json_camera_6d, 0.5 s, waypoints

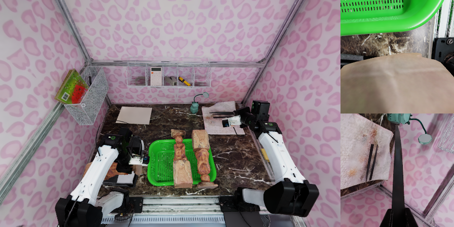R 368 -1 799, -9 -25 96, -32 -91 -27, 15. L -203 276 734, 11 68 72, -2 73 -69, 52. Camera 889, -1 -65 -76
{"right": {"position": [0.368, -0.001, 0.799], "rotation": [-0.941, 0.338, -0.004, -0.325, -0.908, -0.266], "gripper": 0.015}, "left": {"position": [-0.203, 0.276, 0.734], "rotation": [0.994, -0.064, -0.092, -0.017, 0.726, -0.688], "gripper": 0.052}}

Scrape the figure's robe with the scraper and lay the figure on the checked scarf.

{"right": {"position": [0.369, -0.002, 0.799], "rotation": [-0.942, 0.337, -0.002, -0.324, -0.908, -0.265], "gripper": 0.000}, "left": {"position": [-0.208, 0.325, 0.782], "rotation": [0.998, -0.002, -0.062, -0.045, 0.654, -0.755], "gripper": 0.014}}
